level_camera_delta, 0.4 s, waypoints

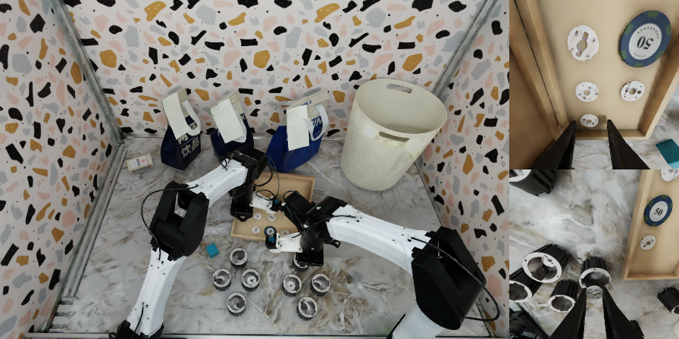R 153 804 339, -3 100 4, 11 -4 99, 23. L -20 846 502, 1 100 0, -12 1 -99, 42. Camera 868, 1 78 63, 100 -2 0

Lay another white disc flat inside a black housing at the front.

R493511503498500501489 L498503505501500501501
